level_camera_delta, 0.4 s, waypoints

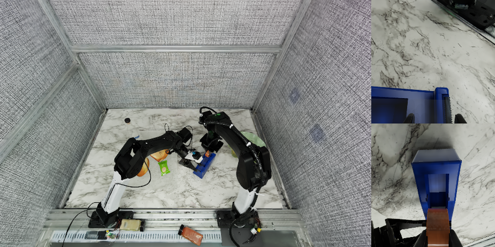R 125 746 419, -6 100 -8, 79 0 -62, 18. L 65 815 363, 68 54 -51, -61 2 -79, 37. Camera 885, 0 77 64, 100 0 0

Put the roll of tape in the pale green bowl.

R604505546500500500496 L494500496496500503501
